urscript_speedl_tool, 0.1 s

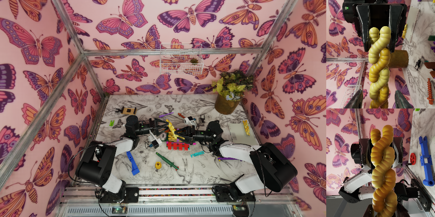R 61 664 364, -100 0 8, -1 100 -1, 25. L 7 663 415, 99 1 16, -1 100 0, 45. Camera 885, -1 78 63, 100 2 0

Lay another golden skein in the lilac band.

speedl(in_tool([0.000, 0.000, 0.000, 0.00, 0.00, 0.00]), a=5) # right
rq_move(255) # right
speedl(in_tool([0.003, 0.003, 0.013, 0.00, 0.00, 0.00]), a=5) # left
rq_move(135) # left
